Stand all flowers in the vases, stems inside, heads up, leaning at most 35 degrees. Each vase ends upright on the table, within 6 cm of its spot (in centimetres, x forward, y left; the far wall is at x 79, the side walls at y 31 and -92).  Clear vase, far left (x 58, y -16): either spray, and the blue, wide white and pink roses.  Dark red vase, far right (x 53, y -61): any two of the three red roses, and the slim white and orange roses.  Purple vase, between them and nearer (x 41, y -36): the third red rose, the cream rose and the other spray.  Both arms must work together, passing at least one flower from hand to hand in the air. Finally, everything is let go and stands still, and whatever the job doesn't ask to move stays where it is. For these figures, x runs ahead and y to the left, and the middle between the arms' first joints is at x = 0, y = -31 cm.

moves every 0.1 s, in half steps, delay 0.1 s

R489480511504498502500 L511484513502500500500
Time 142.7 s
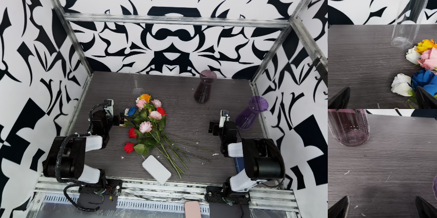C558 R581721371508551586600494493091 L432710384513540591599499487091

R480458524508494503500 L522466528504502500500
R461420545518490505500 L545440557508504499500
R447380568529486506500 L565414581514506499500
R445372571531484508500 L567420585514508499500
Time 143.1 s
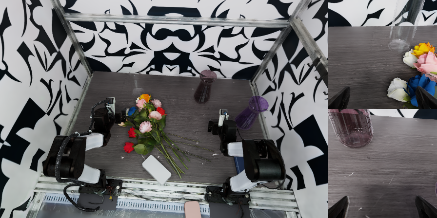C558 R577715375505548588600495497091 L438704390515537591599499484091

R451384562527486510500 L560444575508506499500
R456404550521488508500 L551462566504506500500
R463428537515490509500 L540472549
R465432539515490507500 L538472549504504500500
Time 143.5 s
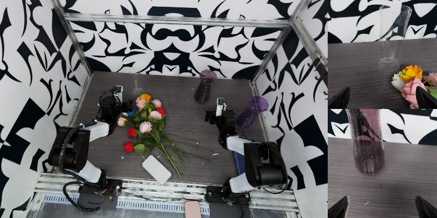C558 R571702383498538592600497503091 L447698400520535592598499479091

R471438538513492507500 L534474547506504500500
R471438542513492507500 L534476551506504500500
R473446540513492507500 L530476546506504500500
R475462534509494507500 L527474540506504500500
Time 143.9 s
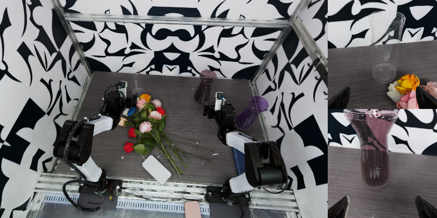C558 R568694388495533594600498506091 L451697407522534591597499477091

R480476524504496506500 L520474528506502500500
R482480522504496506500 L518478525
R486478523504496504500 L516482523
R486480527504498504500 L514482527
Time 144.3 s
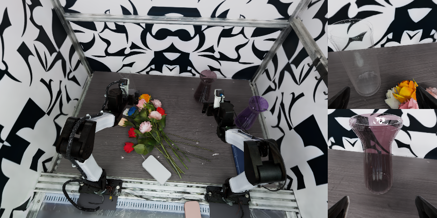C558 R567694390494533594600499507091 L453696409522534591597499476091

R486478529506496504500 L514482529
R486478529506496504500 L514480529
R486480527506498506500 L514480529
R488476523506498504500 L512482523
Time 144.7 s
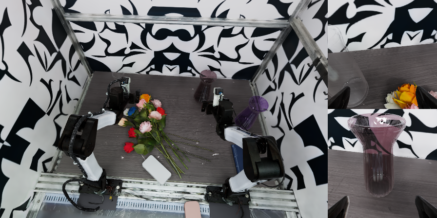C558 R566694393493534594600499507091 L454697412522534591597499476091

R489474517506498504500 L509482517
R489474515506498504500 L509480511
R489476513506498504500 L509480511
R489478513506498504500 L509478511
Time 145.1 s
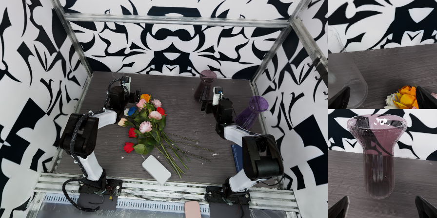C558 R566694394493533594600499507091 L454697413522534591597499477091

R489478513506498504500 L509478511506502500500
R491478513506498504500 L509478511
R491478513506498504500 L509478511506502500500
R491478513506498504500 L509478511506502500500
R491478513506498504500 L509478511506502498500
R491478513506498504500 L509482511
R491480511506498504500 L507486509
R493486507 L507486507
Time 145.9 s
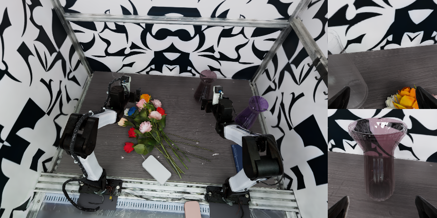C558 R565692395493532595600499508091 L454696413522534591597499477091

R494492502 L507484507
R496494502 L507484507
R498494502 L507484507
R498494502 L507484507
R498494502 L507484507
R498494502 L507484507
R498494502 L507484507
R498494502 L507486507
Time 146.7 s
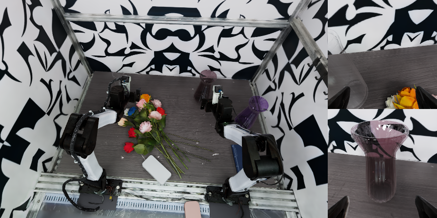C558 R565692395492532595600500508091 L454695414522533592597499477091

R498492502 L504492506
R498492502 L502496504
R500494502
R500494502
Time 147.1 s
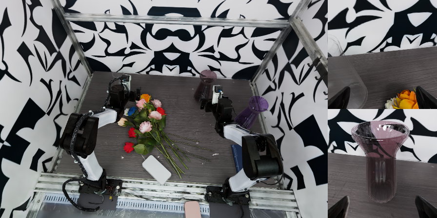C558 R564692396492531595600500508091 L455694414523532592597499476091

R500494502
R499494510 L485494493502496500500
R498492520 L467490487502492500500
R497492532504500502500 L440486477502488500500
R495492541 L421480464504484500500
R497494532 L425476466504486500500
R495490537504500500500 L432472471506486500500
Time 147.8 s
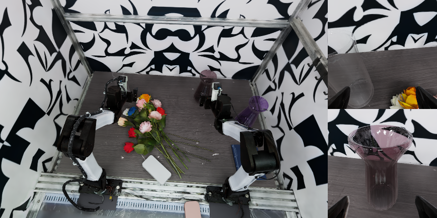C558 R564691401492530595600501508091 L446693412517532593598499482091

R495488541506500500500 L436478479504486500500
R494490549506500500500 L443490490502488500500
R494492553 L452494504502490500500
R494490553506500500500 L467498517500492500500
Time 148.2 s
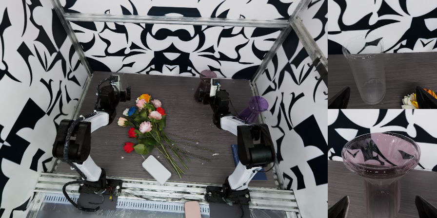C558 R563691409492528596600501509091 L439691411512530595599499488091

R494488553506500500500 L476500530502494500500
R494492549 L482500548
R494494549504500500500 L482506556
R495496541 L487504563502496500500
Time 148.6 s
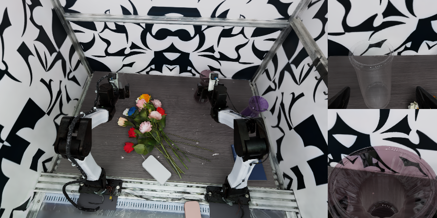C558 R561688418491524597600501509091 L437691418510530595599499489091

R497500532 L491502569504496500500
R499504516 L493502561
R500506506 L492504551
R502510500496500498460 L490502527502498500460
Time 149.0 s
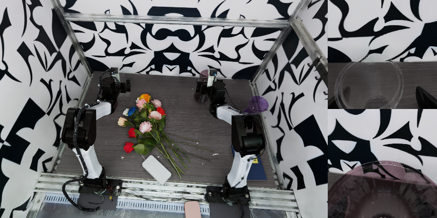C558 R561687422491522597600501509091 L438691429510528596599499490091

R502512500496500498460 L489502511500498500460
R502512498496500498460 L492506501498498498460
R502512498496500498460 L492506499498500500460
R502512498496500498460 L492506499498498500460
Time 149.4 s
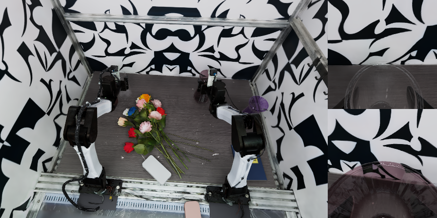C558 R561687422491522597600501509078 L437691430510527596600499490066

R502512498 L492506499498498500460
R502498500498500498490 L492490501502498500490
R500482500502500498490 L492476503
R500462502504500498490 L492456503508498499490
R500440502508500499490 L492434505512498499490
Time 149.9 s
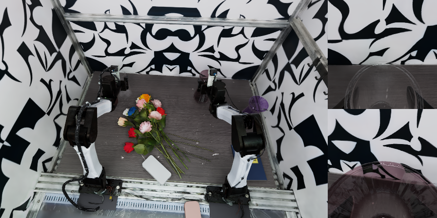C558 R561687422491522597600501509078 L437691430510528596600498491066

R500426502512500499490 L492420505516498499490
R500414502516500499490 L492408505518498499490
R500414500516500501490 L492408505520500498490
R500414500518500501490 L492410503520500498490
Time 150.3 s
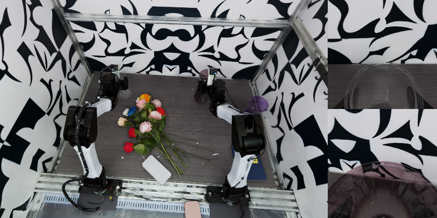C558 R561687423491525596600501509078 L437691431509530595600498491066

R502414498520500500490 L492410503522498498490
R502414498520500500490 L492410503522498498490
R502414498520500500490 L492410501524498498490
R502414498520500500490 L492410501524498498490
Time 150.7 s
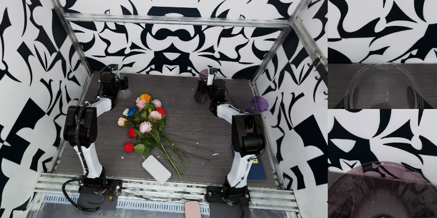C558 R561687423491525596600501509078 L437691431509531595600498491066

R500414498520500500490 L492410501524498498490
R502414498520500500490 L492410501524500498490
R502416498520500500490 L492410501524500498490
R500416498520500500490 L492410501524498498490
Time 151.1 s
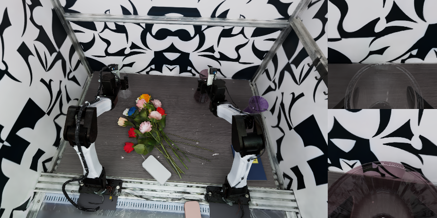C558 R561687423491526596600501509078 L437691431509531595600498491066

R500416498520500500490 L492410501524498498490
R500416498520500500490 L492410501524498498490
R502416498520500500490 L492410501524498498490
R502416498520500500490 L492410501524498498490
R502416498520500500490 L492410501524500498490
R500416500520500500490 L492410501524500498490
R500416500520500500490 L492410501524498498490
R500418500522500500490 L492410501524498498490
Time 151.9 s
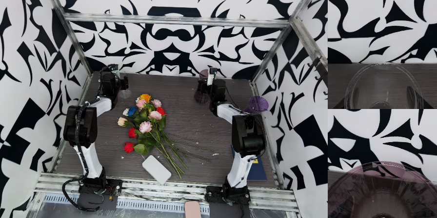C558 R561687422491527596600501509078 L437691431509531595600498491066

R500416502522500500490 L492410501524498498490
R500416502524500500490 L492410501524498498490
R500418502524500500490 L492410501524498498490
R500418502524500500490 L492410501524498498490
R500418502524500502490 L492410501524500498490
R500416502524500502490 L492410501524500498490
R500418502524500500490 L494410502524500498490
R500416502524500500490 L492412503524498498490
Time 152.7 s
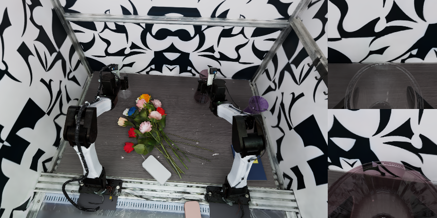C558 R561687422491527596600501509078 L437691431509531595600498491066

R500418502524500500490 L492412503524498498490
R502404502526500502490 L494398502526500500490
R504390502526500500490 L494384502528500500490
R520374496528506500490 L511366509528504500490
R539358491530514500490 L526350518532508499490
R536360493532512501490 L523358516532508499490
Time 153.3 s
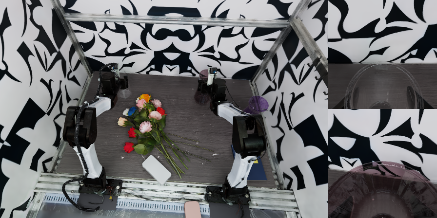C558 R561684421492528596600500509078 L438685433510530595600498490066

R555364490532520499490 L544370519530514500490
R579374486532528499490 L566390519524522500490
R591386485528532500490 L574400522522524500490
R601394478528536498490 L586412523522524500490
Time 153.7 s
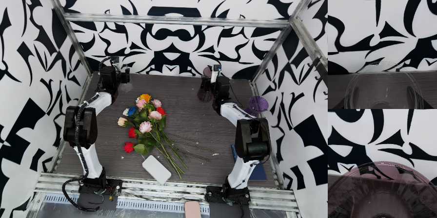C558 R570676420501525597600499499078 L446674436518524595598498482066

R602404470526536498490 L592436523518522501490
R596416466524534500490 L590460519512518501490
R593440460520532500490 L591476511510514501490
R589458461520530500490 L591478505512510501490
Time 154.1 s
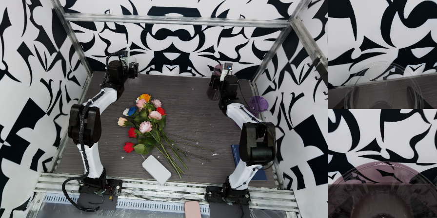C558 R581672417513522597599498487078 L459673438526524594597498474066

R568462467520524500490 L565468505514506499490
R550476476522518500490 L545478506516502499490
R533478485526512500490 L525488510518498497490
R525486490526510500490 L509506513516496497490
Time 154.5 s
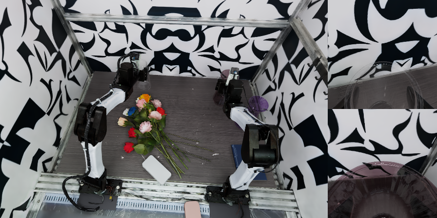C558 R588680412521527594598497479078 L470678436531527591595498468066

R518494497524508502490 L501522512516496497490
R518502503520508502490 L501532508512498497490
R517510507516508503490 L502532504508498499490
R517508507516508503490 L502512506510498497490
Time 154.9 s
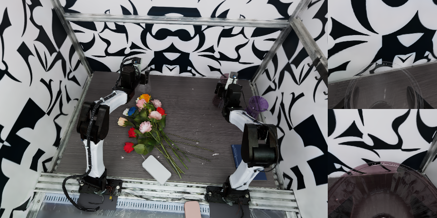C558 R588685411521528594598497479078 L470688437529530591595499470066

R516506505514508503490 L502498506512498497490
R516500505514506503490 L504492506514500497490
R516508503510506501490 L506492506514500497490
R516514503508506501490 L506498504512500497490
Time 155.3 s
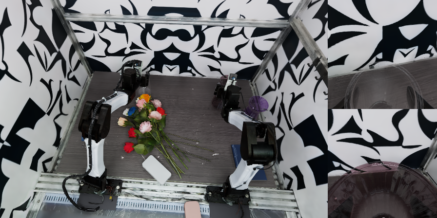C558 R588687412521528594598498478078 L470691437529532590595499470066

R516516501508506501490 L506500502510500497490
R516522501506506502490 L506506502508500497490
R516528499504506502490 L504512502506500498490
R516534499500506502490 L504518500
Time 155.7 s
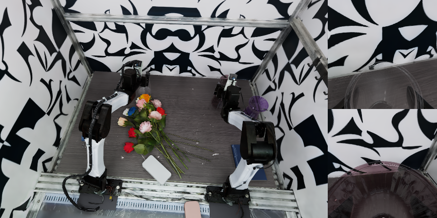C558 R588687412521526594598499478078 L470691437529531591595499470066

R516538497498506502490 L504522500504500500490
R516536497498506502490 L504520498
R516538497498506502490 L504522498
R516538495498506502490 L504520498
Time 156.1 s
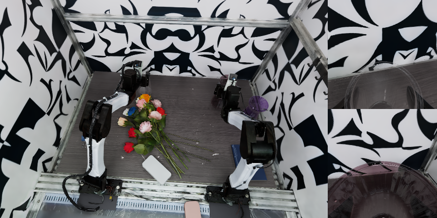C558 R589687412521525594598500478078 L470691438529529591595498470066

R516536495498506500490 L504520498
R514536495496506500490 L504520498
R514536495496506500490 L504520496
R516536495496506500490 L504522496
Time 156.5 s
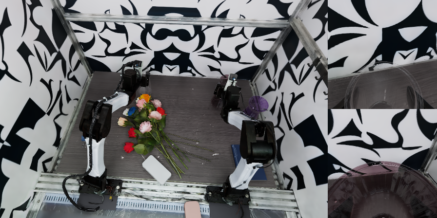C558 R589687412521525594598500478078 L470691438529529591595498470066

R514538495496506500490 L502520498
R514538495496506500490 L502520498
R516536495496506500490 L502520498
R514536495496506500490 L502520496
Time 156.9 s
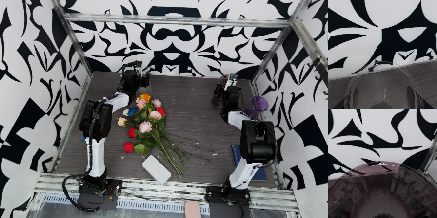C558 R589687412521525594598500478078 L471691438529528591595498470066

R514538495496506500490 L502520496
R514536495496506500490 L502520496
R516536495496506500490 L502520496
R516536495496506500490 L502520496
R514538495496506500490 L500520498
R514536495496506500490 L500520498
R516536495496506500490 L500518498
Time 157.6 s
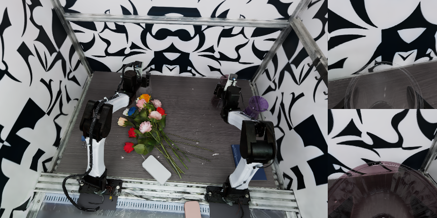C558 R589687412521525594598500478078 L471691438530527592595498470066

R514536495496506500490 L500520498
R516538495496506500490 L498520498494500502490
R516536495496506500490 L500520498494500502490
R516536495496506500490 L498520498494500502490
R516536495496506500490 L498520498494500502490
R514538495496506500490 L498520498494500502490
R514536495496506500490 L498520498494500502490
R514536495496506500490 L498520498494500502490
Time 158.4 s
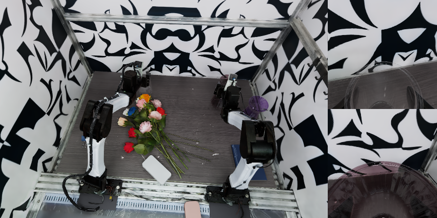C558 R589687413522524595597501478078 L471691438530526592595498470066

R513536493494504500490 L498520498494500502490
R513536493494504500490 L500518498494500502490
R511536493494504500490 L498518498
R511536493494504498490 L500518498
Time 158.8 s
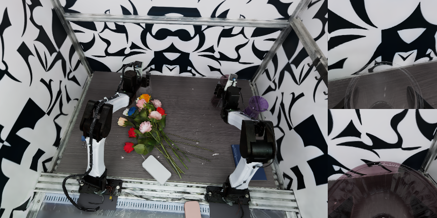C558 R589687413522524595597501477078 L471691438530526592595498470066

R511536493494504498490 L500518498
R511536493494504498515 L498510498494500502527
R512538495492504499514 L498502496494500502527
R506538469492504499513 L492502475494500502524
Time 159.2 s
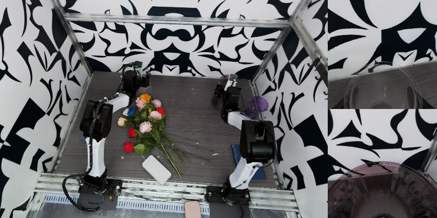C558 R589686413522522595597501477090 L471691438530527592595498470090

R500544444490504499500 L484500451
R493538418490504499500 L476490428
R491510406494504500500 L473450418
R489484409 L476408424516500495500
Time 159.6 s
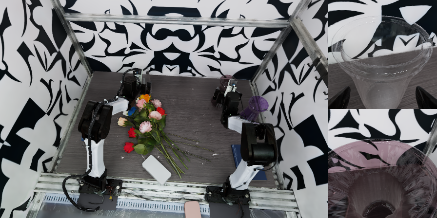C558 R589691403523527594597500476090 L468702427528538588595498470091

R487480407502504500500 L482394427517498493500
R491494406500506500500 L488404429511496493500
R496506404498506498500 L492422426504496494500
R501516432496506500500 L494444446502496494500
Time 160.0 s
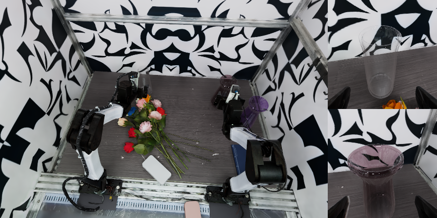C558 R587684389523521595597501476090 L466691416529533590595498470091

R507522431500508498500 L500466446492492495490
R512530425502510498500 L505484441481488493490
R515538407504510496500 L512492425473488492494
R515524431504508498500 L505488439479488494500
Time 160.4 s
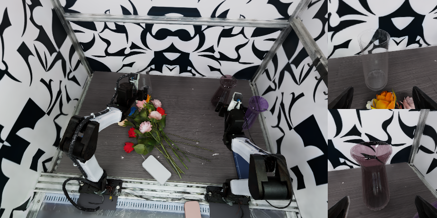C558 R587685377526518595596501473090 L469689408528537589596495472082

R523514436506510496500 L503490440477486494491
R535514433506510496500 L503502438473482492491
R543524414504512496500 L512510425467482493494
R537524433500510496500 L505502437473484492500
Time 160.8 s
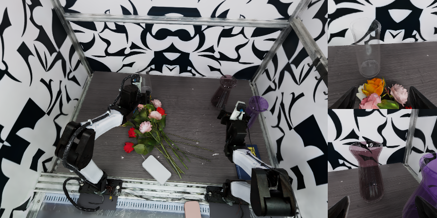C558 R592683365532510594595502468090 L474689398526546585597488477073

R535520441500508496500 L501500438473482492490
R541524441496506496500 L499498438471480492491
R554530427494508496500 L508496427469480492495
R538534443490504499500 L507484441477484492500
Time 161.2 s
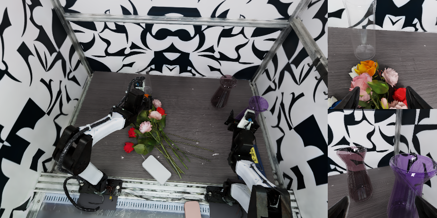C558 R600680357538502592592503462090 L477693390522557579597484484064

R529548462482500501500 L507478439475480492491
R532566473474500504500 L509480431471478490491
R534574475470500506500 L512480429471478490494
R527572488471498508500 L512484419469478490490
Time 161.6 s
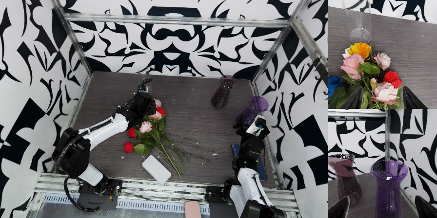C558 R607677351542499591591502458090 L483694381521566572597478491055

R512572505469496511500 L507488415465474491490
R507570513471494510500 L504490419467474493495
R505554512477496508500 L505490415465474493491
R504540506482498505500 L505496413463474493491
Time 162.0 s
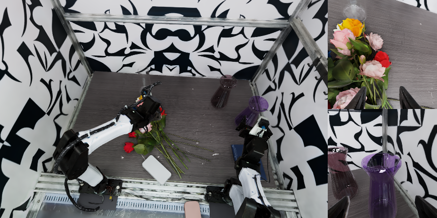C558 R609682351541508591591502459090 L489695369520575563596472502042

R500532502486498505500 L501498418463476495494
R500526502488498505500 L503508415462476497491
R502528502488500505500 L503516415458476499491
R502528500488500503500 L504520421460478501495
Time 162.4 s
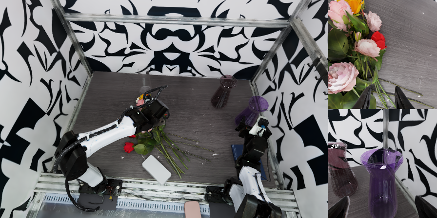C558 R609683352540508591592502460090 L494695358519583553594469514028

R502528500486500503500 L497528434464480505500
R502528500486500503500 L488530451469482509500
R502528500488500503500 L485532461473484510500
R502526500488500503500 L486524469477488510500
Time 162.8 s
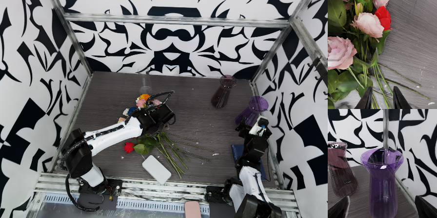C558 R609683352540509591592501460090 L496700352515589543593472525028

R502526500488500505500 L482516475481490510500
R502526500488500505500 L480510481485492509500
R502526500488500503500 L481510485487494511500
R502526500488500503500 L479510488489494511500
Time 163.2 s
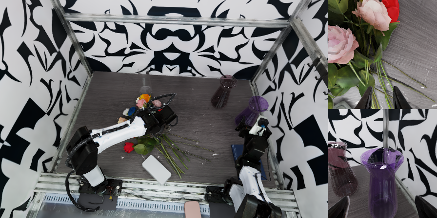C558 R609683352540509591592501460090 L496704350512592538592475529028

R502526500490500503500 L479510490489494511500
R502526500490500503500 L477508490489494511500
R502526500488500503500 L477504490491496511500
R502526500488500503500 L477498490491496509500
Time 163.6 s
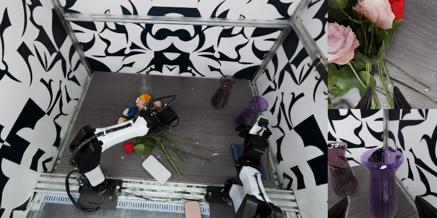C558 R609683352540509591592501460090 L496707350510593536593478530028

R502526500488500503500 L479494490493496507500
R502526500488500503500 L479492490493496507500
R502526500490500505500 L479492490493496507500
R502524500490500505500 L479492490493496507500
